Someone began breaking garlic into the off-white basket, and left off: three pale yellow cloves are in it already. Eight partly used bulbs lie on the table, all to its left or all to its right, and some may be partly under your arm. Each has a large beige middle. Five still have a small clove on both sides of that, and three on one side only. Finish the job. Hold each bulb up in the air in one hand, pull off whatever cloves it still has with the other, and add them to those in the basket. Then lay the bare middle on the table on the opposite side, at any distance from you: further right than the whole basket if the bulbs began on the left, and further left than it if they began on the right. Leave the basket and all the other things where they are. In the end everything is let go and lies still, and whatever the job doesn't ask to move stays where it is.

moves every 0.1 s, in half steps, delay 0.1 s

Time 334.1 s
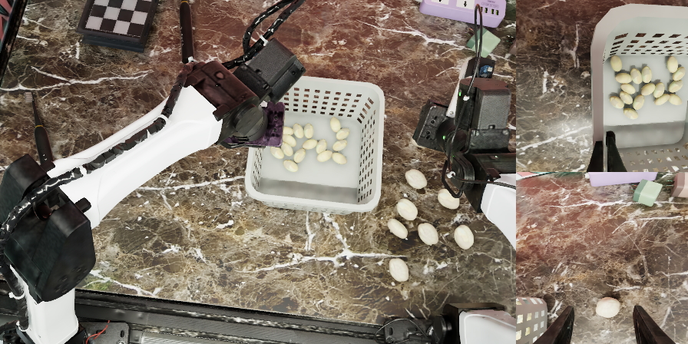C571 R576698345507574567597511477054 L499694337513595527599490487003

L469504514498508502498
L464504515498508502498
L467504510498506502498
L465504508499506504498
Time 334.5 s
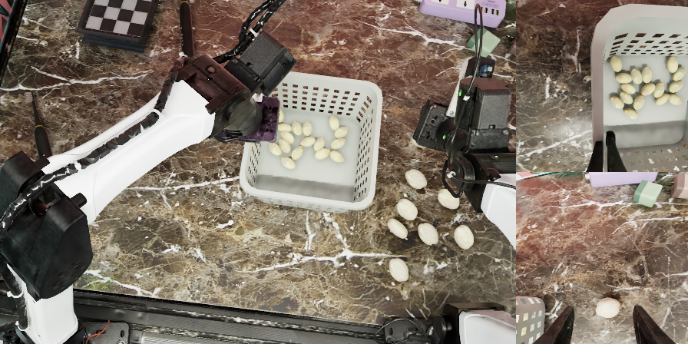C571 R576697345507574567597511477054 L497694339516595526598488484003

L467504506499506506498
L462504505499504506498
L464504502499504508498
L462504503499504508498
